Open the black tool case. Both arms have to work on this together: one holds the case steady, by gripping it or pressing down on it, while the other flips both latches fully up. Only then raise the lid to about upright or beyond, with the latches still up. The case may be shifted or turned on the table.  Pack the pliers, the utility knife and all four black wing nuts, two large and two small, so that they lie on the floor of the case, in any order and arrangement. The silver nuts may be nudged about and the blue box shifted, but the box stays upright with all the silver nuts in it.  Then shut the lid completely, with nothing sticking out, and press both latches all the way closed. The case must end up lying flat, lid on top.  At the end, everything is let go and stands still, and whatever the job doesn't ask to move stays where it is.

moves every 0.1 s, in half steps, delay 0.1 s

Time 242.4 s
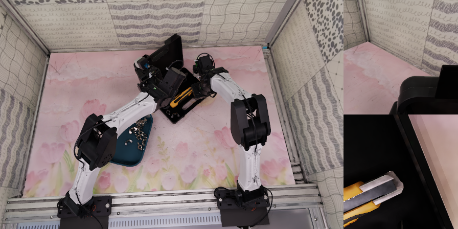C568 R531725370490597524596503529000 L465682373432518572573499569005

R516566446472500490500 L536502465500506503500
R516566446472500490500 L534504470499506501500
R516566446472500490500 L530506474497506500500
R516566446472500490500 L525508477497506500500
R518566444472500490500 L524510479497506500500
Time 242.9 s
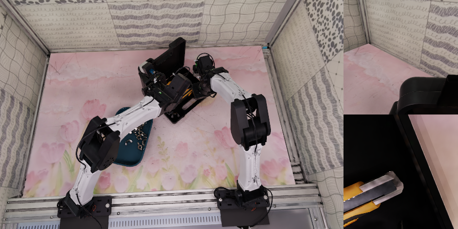C568 R531725370490597524596503529000 L469681368433514573573499568005

R516566446472500490500 L524510479
R516566446472500490500 L525510477499504501500
R516566446472500490500 L524510479
R516566446472500490500 L518510487
R516566446472500490500 L513510491
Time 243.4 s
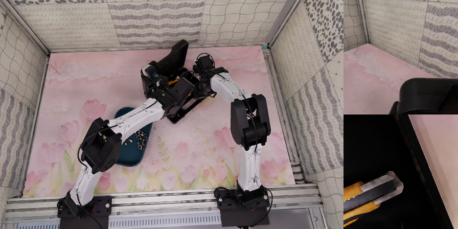C568 R531725370490597524596503529000 L471681366434514573574499567006

R516566446472500490500 L512510492
R518566444472500490500 L510510494
R516566446472500490500 L509510495
R516566446472500490500 L510510496
R516566446472500490500 L509510498
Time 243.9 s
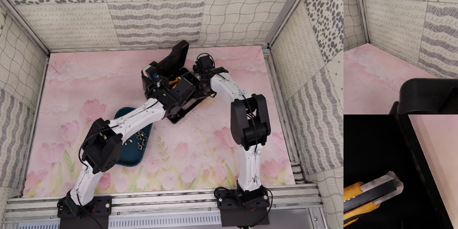C568 R531725370490597524596503529000 L472681365434514574574499567006

R516566446472500490500 L509510498
R516566446472500490500 L507510499
R516566446472500490500 L506510500
R516566446472500490500 L504510502
R516566446472500490500 L504508502
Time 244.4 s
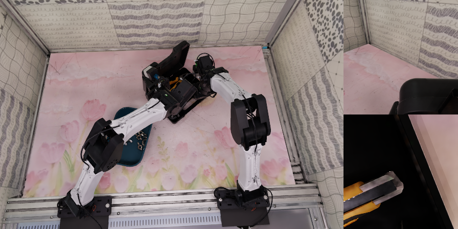C568 R531725370490597524596503529000 L472681365433513573574499567006

R516566446472500490500 L504508502
R516566446472500490500 L504508502
R516566446472500490500 L503506500
R516566446472500490500 L503506500
R516566446472500490500 L503506500
R516566446472500490500 L501506501
R516566446472500490500 L501506501
R516566446472500490500 L501506501
R516566446472500490500 L501506501
R516566446472500490500 L503506500
R516566446472500490500 L501506501
R516566446472500490500 L501506501
R516566446472500490500 L501506501497502500530
R516566446472500490500 L501506501497502500530
R518566444472500490500 L494500500498500504517
R516566446472500490500 L477490501502494509500
R516566446472500490500 L472484501502492509500
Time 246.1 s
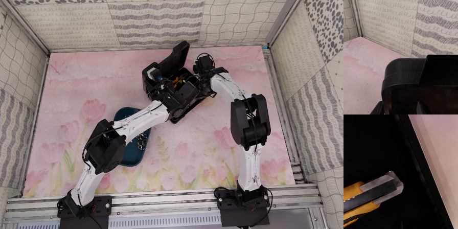C568 R531725370490597524596503529000 L477685364438518576578498563034

R516566446472500490500 L476478500504492507500
R514542453476500491500 L489474488501498501500
R511518461481500493500 L507474475496506496500
R509490471485500495500 L521474466491512490500
R506462479489500496500 L528470462488516484500
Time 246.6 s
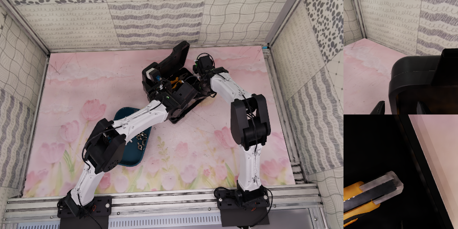C568 R531725370490597524596503529000 L475686364437518575577503564034

R504442489494500500500 L531468459488518481500
R517422498501500501500 L532468458487518479500
R531406508508500503500 L531474457484518479500
R533398513512498505500 L529482461484516482500
R549392513514498504500 L520484471490512485500
